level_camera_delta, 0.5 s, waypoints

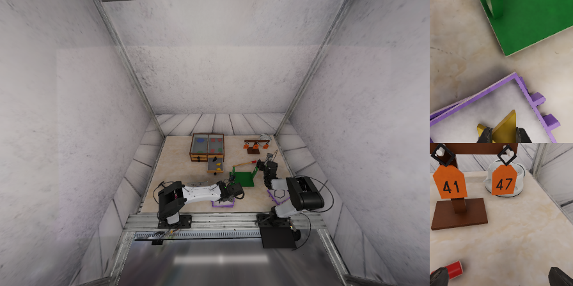R 394 807 503, 25 37 89, 97 -8 -24, 88. L 80 825 270, 16 92 36, 91 1 -42, 20. Camera 902, 0 76 65, 100 0 0

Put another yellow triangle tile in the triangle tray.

L502532501500500500488
